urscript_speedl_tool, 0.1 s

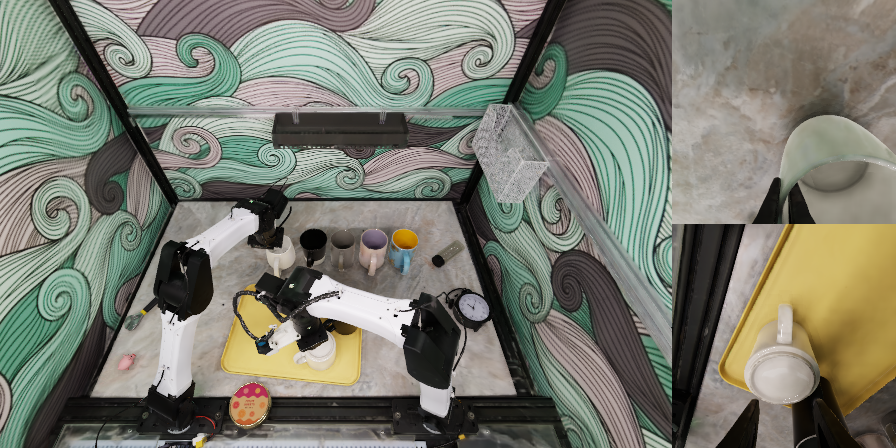R -65 758 277, 1 100 -1, -43 1 91, 40. L -221 811 599, -14 94 31, 99 15 0, 8. Camera 898, 0 76 65, 100 0 0

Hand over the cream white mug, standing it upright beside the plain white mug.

speedl(in_tool([0.047, 0.029, 0.019, -0.12, 0.11, 0.16]), a=5) # right
rq_move(146) # right
speedl(in_tool([0.009, 0.014, 0.012, -0.01, 0.03, -0.01]), a=5) # left
rq_move(255) # left
